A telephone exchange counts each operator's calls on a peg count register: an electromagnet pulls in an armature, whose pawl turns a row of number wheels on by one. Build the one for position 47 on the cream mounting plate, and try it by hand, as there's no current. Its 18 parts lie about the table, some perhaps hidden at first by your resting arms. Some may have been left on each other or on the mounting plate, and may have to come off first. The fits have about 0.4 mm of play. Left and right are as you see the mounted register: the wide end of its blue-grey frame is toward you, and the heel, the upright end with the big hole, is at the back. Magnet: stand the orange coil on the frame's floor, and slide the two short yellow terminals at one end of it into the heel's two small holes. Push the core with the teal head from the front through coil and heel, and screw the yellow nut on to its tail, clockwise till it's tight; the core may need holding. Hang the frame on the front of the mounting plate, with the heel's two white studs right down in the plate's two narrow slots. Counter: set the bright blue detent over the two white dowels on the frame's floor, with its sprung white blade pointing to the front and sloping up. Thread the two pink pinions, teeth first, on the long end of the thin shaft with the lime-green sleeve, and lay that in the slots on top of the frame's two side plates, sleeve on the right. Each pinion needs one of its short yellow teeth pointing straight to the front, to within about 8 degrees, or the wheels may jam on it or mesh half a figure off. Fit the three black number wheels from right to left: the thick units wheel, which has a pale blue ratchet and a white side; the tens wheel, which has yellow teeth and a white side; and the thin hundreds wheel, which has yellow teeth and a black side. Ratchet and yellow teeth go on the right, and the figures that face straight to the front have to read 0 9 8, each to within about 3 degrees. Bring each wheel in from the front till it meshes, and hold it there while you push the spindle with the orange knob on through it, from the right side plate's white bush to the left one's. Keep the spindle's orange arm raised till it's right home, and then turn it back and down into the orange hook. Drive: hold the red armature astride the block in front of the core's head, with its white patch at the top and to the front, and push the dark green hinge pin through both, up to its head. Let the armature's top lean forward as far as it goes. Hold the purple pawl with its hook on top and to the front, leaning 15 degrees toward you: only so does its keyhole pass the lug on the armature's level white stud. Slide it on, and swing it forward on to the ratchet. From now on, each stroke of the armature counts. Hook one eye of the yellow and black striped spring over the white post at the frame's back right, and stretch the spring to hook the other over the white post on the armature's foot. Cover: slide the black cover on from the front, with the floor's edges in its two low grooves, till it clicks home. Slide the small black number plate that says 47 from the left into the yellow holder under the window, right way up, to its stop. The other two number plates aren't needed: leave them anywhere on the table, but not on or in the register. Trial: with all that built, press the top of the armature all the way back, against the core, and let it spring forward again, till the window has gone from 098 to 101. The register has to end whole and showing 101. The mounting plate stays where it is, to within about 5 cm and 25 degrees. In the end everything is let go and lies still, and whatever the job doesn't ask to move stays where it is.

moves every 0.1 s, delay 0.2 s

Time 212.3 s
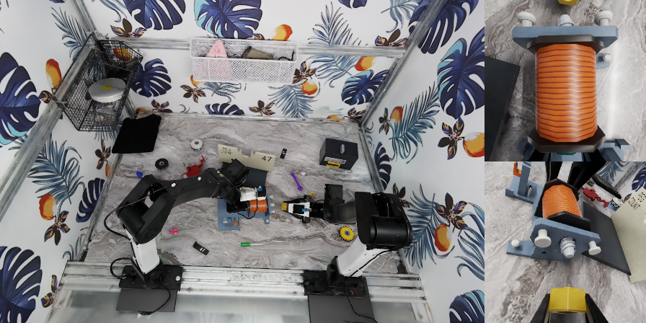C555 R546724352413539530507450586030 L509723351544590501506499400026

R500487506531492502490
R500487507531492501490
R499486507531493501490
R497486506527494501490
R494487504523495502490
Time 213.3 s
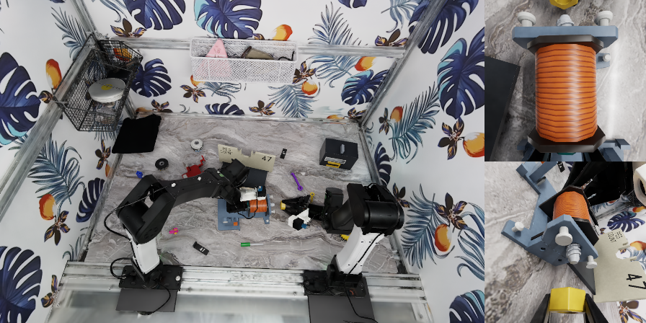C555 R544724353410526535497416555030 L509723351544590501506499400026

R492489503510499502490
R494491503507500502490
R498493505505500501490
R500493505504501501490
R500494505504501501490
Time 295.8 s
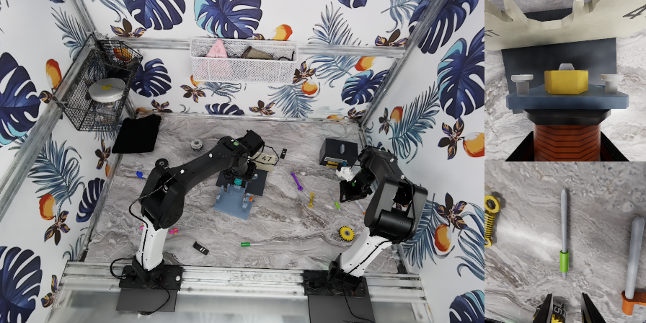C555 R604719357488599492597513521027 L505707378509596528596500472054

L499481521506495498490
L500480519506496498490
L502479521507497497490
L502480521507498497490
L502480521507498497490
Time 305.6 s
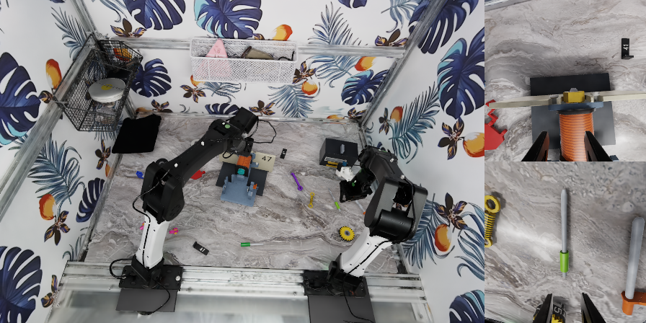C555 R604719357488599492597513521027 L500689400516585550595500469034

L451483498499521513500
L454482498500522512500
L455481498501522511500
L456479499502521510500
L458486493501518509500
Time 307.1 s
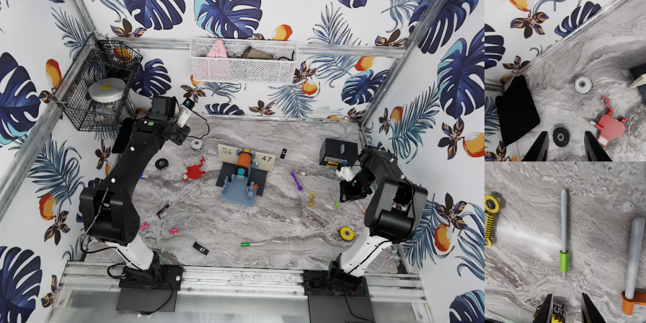C555 R604719357488599492597513521027 L446676403506573568583535456034

L479533459491499505500
L479533459491499505500
L479534459491499505500
L481534459491499504500
L481534459491499504500
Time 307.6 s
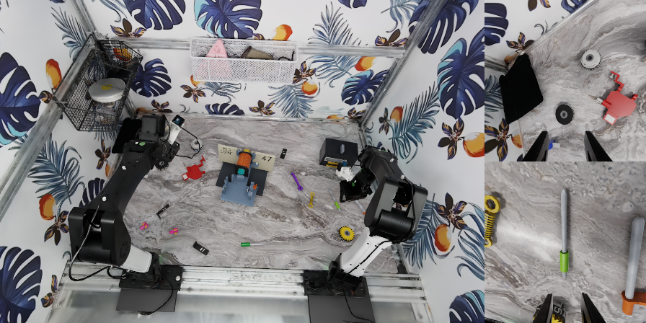C555 R604719357488599492597513521027 L436684392497573568583539461034

L481535459490499504500
L482534460490500503500
L482537461489501501500
L483539461489502500500
L487537464489503498500
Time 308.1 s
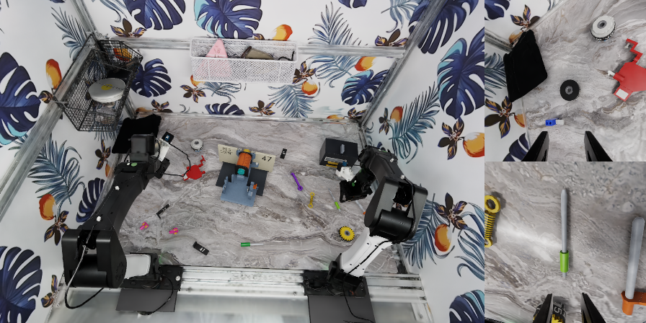C555 R604719357488599492597513521027 L425692381489573568584544467034

L487539470488504494500
L485539476488504489500
L487539479487504487500
L489542486485505482500
L491544493484505477500
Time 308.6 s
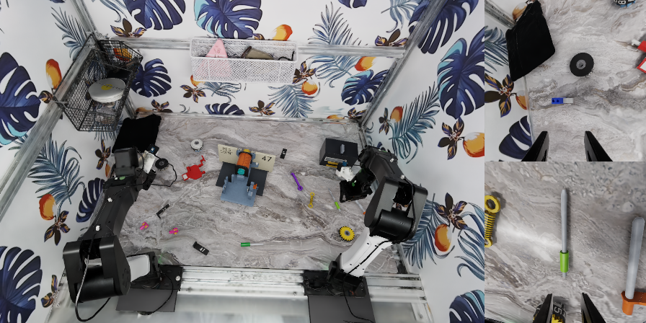C555 R604719357488599492597513521027 L411700375485575565587541472034

L498535494486506479500
L500525500488505479500
L503518503490506479500
L502519502488504479500
L505522496487504480500
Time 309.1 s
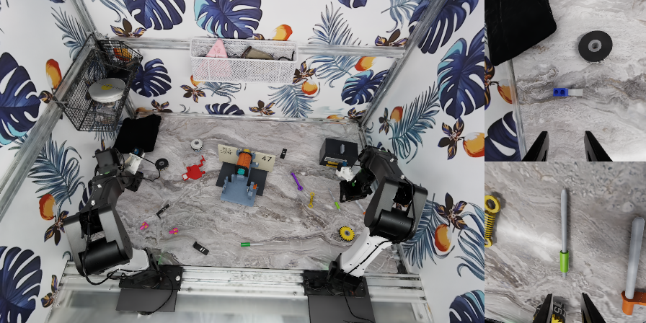C555 R604719357488599492597513521027 L400709379496581559593525472034

L511521492488504481500
L513519491489505483500
L513518490489504484500
L515517489489504485500
L515516488489504485500
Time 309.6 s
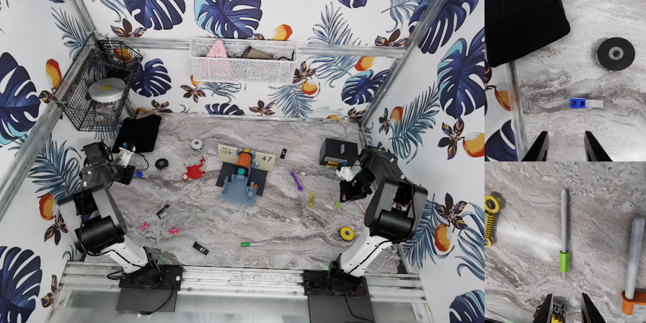C555 R604719357488599492597513521027 L394712383502583556595516473034

L516516488489504485500
L515516488489504485500
L517517487489504485500
L519516485490504486500
L522515484490504487500
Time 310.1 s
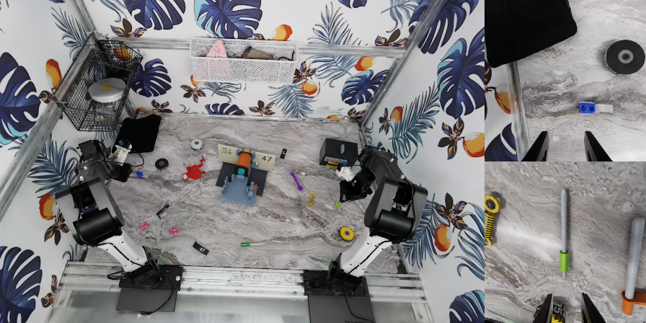C555 R604719357488599492597513521027 L391713386505583555596512474034

L523514484490505487500
L523514484490505488500
L522514484490505488500
L522514484490504488500
L521513484491504489500
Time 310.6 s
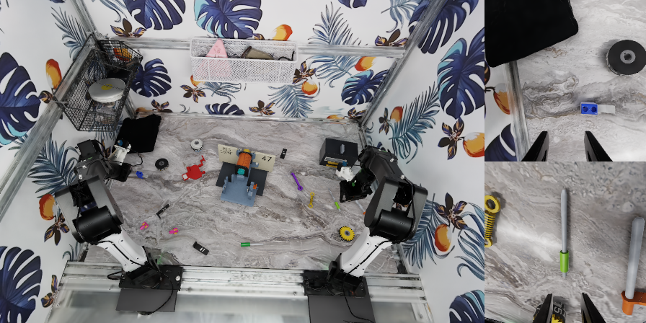C555 R604719357488599492597513521027 L391714386507584555596510473034

L518510484492503491500
L514507486493502493500
L510506488494501495500
L507505491495500497500
L504504494497500498500
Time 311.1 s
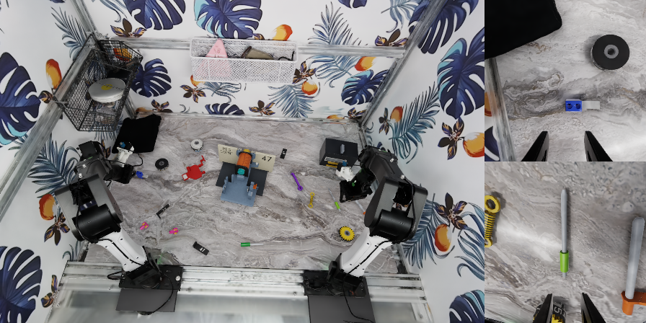C555 R604719357488599492597513521027 L395716383515585550595501469034

L501502497
hold
hold
hold
hold
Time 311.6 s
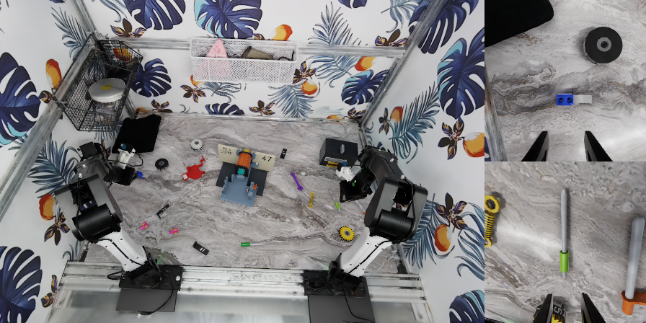C555 R604719357488599492597513521027 L396717381517587547595498469034

L500507508
L501512515
L501515519502500501500
L501510517503499502500
L501507514503499502500
L500507512502499502500
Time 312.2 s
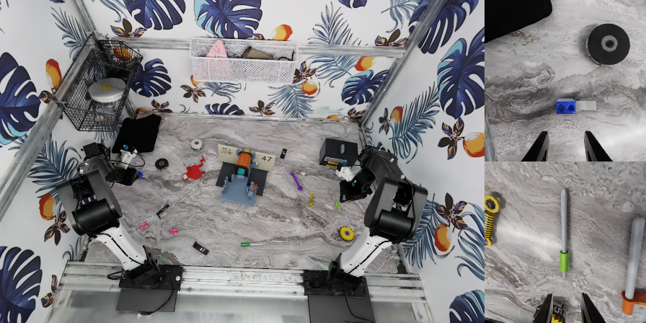C555 R604719357488599492597513521027 L397722384518587546595497468034

L501510509
L502510507
L501508506
L501507506
L501510505499498501500
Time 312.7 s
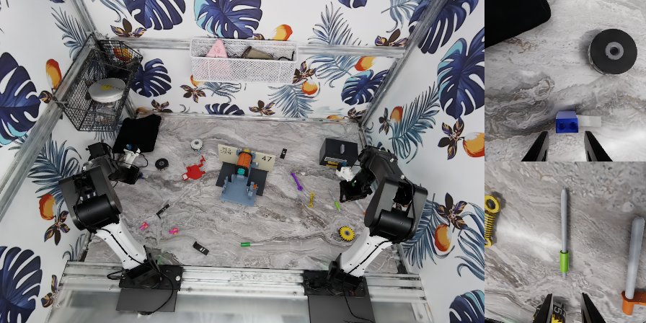C555 R604719357488599492597513521027 L398724387518586547595498468034

L502511503
L501509502
L500504501
L499502501
L499502501
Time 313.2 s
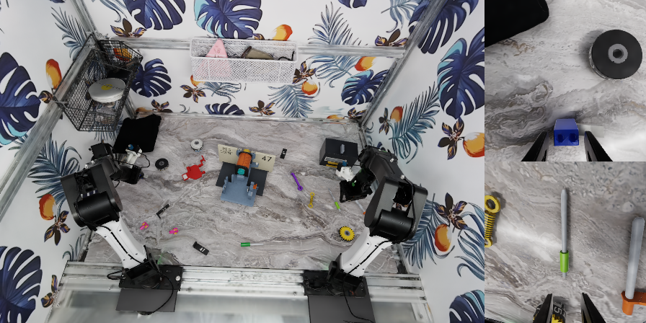C555 R604719357488599492597513521027 L398727388519586547595497468034

L499502501
L500502500
L500502499
L500502498
L501502498
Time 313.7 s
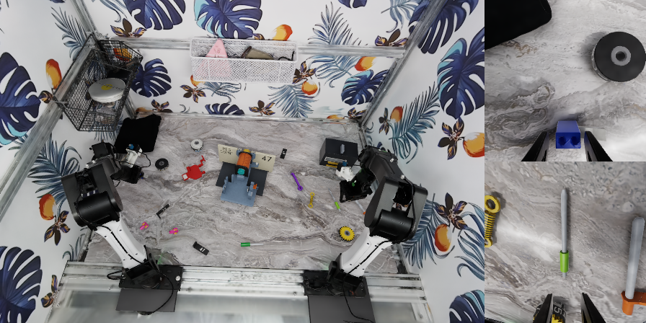C555 R604719357488599492597513521027 L398727389517586547595499469034

L501502498
hold
hold
L501500499500501499475
L501500500500501499475
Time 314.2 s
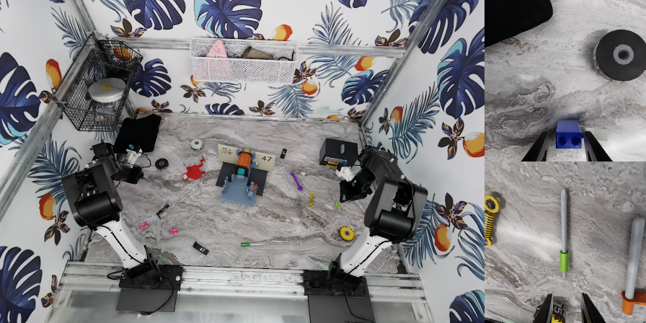C555 R604719357488599492597513521027 L398727388517587547595498469034

L501500500500501500488
L501500500500500500488
L500500500500500499489
hold
hold
hold
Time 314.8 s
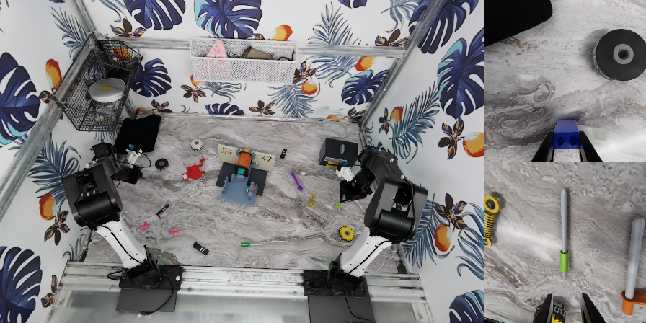C555 R604719357488599492597513521027 L398727388517587547595498469022

hold
L508487494500503498490
L515474489499506496490
L525469481501511494490
L531466477505515494490
L532469478508515495490
L536478473506516494490
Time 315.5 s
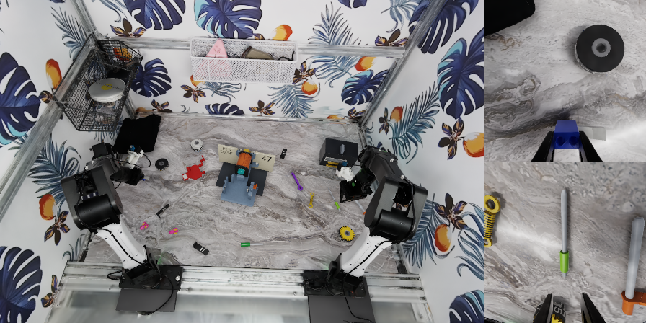C555 R604719357488599492597513521027 L403722384524586545593494463022

L537483471505516493490
L536484471505516493490
L537483470505516493490
L538482470506516493490
L536483471505515493490
